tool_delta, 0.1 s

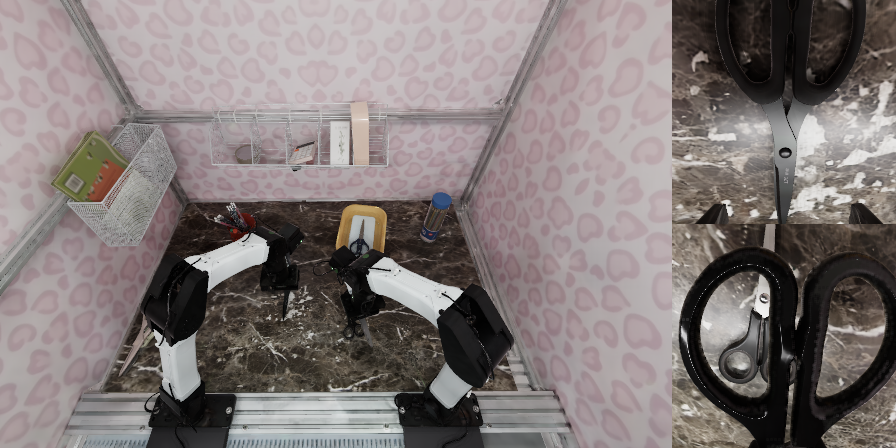R 62 790 328, 0 100 -2, 95 1 31, 16. L -168 822 422, 1 100 -2, 100 -1 3, 56. Camera 885, -1 77 64, 100 1 0

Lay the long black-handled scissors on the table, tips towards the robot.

R528531500500502514484 L500500500500500500501
